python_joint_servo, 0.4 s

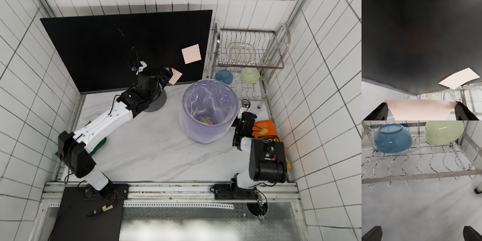R joints -7 88 25 38 1 2, 388 -356 85, 90 -13 -43, -15 -99 -1, 93. L joints -39 95 89 -14 -19 -71, 438 28 328, 90 -29 -33, 14 -52 84, 74. Camera -139 -42 955, 48 0 -88, 0 -100 0
right.servo_j([-0.118, 1.530, 0.428, 0.660, 0.026, 0.038])
right.gripper.move(0.093)
left.servo_j([-0.676, 1.664, 1.550, -0.243, -0.338, -1.233])
left.gripper.move(0.074)

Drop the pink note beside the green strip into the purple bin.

left.servo_j([-0.851, 1.714, 1.906, -0.617, -0.246, -0.879])
left.gripper.move(0.069)
